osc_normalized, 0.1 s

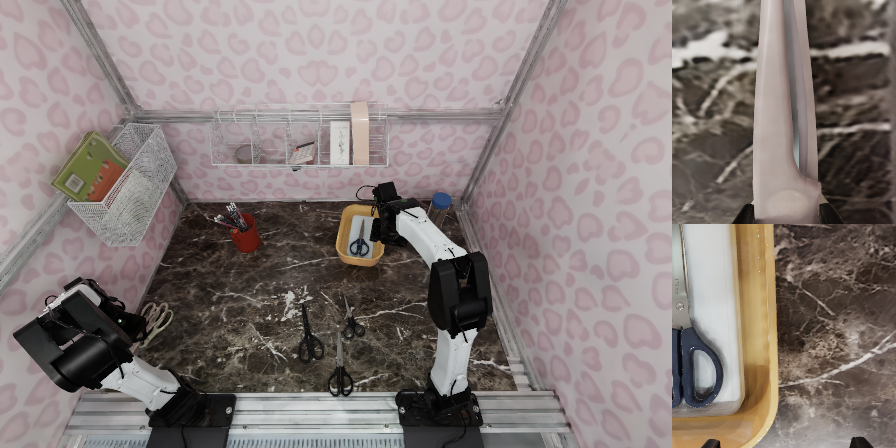R 443 -216 140, 37 -7 -93, -22 -97 -1, 56. L 180 511 45, 2 -1 -100, 23 97 0, 27. Camera -113 -59 885, 64 1 -77, 0 -100 -1

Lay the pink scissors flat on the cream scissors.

[0.000, 0.000, 0.000, 0.000, 0.000, 0.000, -0.27, -0.001, -0.001, -0.015, 0.003, -0.001, 0.004, 1.00]
